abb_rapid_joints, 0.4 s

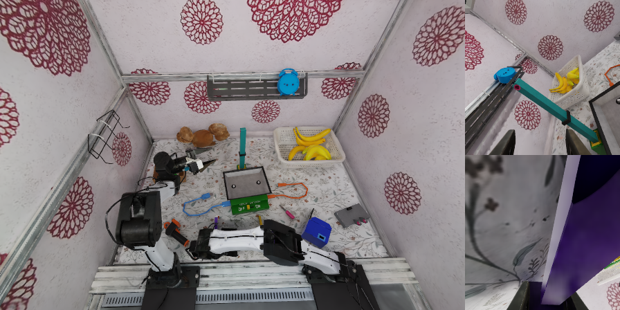R joints 81 141 113 -90 30 7, 139 47 29, 46 -47 -75, 86 2 51, 30. L joints 2 99 51 65 74 35, 384 152 283, 28 -95 9, -57 -24 -79, 48. Camera -121 67 881, 64 -1 -77, -3 -100 -2
T_ROB_R: MoveAbsJ [81.1,141.5,112.8,-90.0,30.3,6.5], vmax, fine, tool0;
T_ROB_R: g_MoveTo 30.1;
T_ROB_L: MoveAbsJ [1.9,98.8,50.5,65.0,73.5,35.2], vmax, fine, tool0;
T_ROB_L: g_MoveTo 48.2;

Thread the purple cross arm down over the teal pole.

T_ROB_R: MoveAbsJ [81.0,140.2,112.9,-83.2,30.9,6.4], vmax, fine, tool0;
T_ROB_R: g_MoveTo 31.5;
T_ROB_L: g_MoveTo 47.8;
